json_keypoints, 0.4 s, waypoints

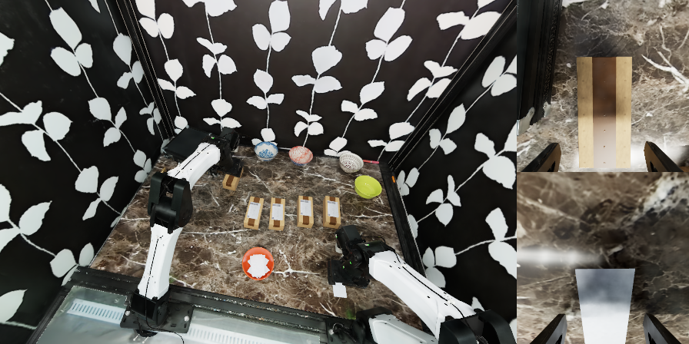R 145 -264 19, -1 0 -100, -3 -100 1, 63. L 525 163 83, 34 -6 -94, -18 -98 0, 74. Camera -61 19 797, 64 2 -77, 7 -100 3
{"right": {"points": [146.0, -263.3, 139.5, 145.8, -222.4, 19.3, 143.3, -305.3, 19.7]}, "left": {"points": [483.7, 170.0, 195.2, 516.3, 116.5, 82.6, 533.6, 208.7, 82.9]}}

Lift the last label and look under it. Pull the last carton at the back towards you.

{"right": {"points": [145.6, -262.9, 128.9, 144.8, -226.9, 8.7, 142.8, -300.4, 9.2]}, "left": {"points": [482.8, 168.9, 142.2, 515.8, 115.0, 29.8, 532.9, 207.9, 30.0]}}
